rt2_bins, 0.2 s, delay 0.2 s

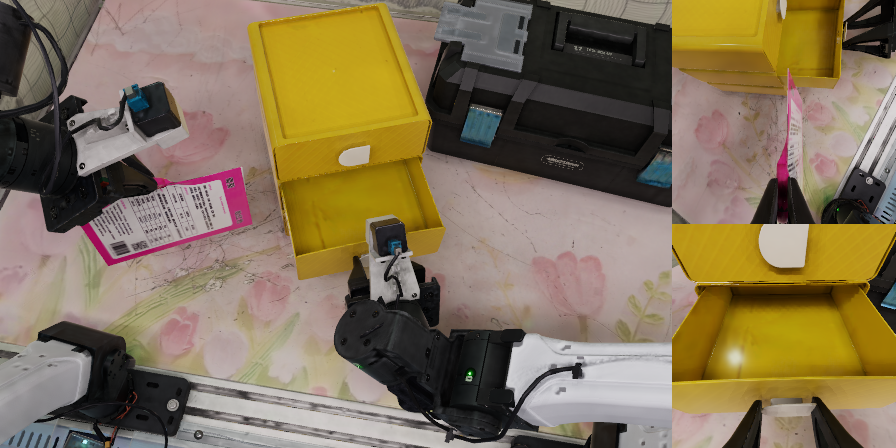R 179 -5 123, 84 34 -42, 37 -93 0, 38. L 157 232 278, 40 -42 -82, -86 -48 -18, 9. Camera -107 0 744, 47 7 -88, 16 -99 1

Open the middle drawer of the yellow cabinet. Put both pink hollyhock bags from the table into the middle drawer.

0 111 124 129 129 128 131 255 134 94 130 125 138 131 242
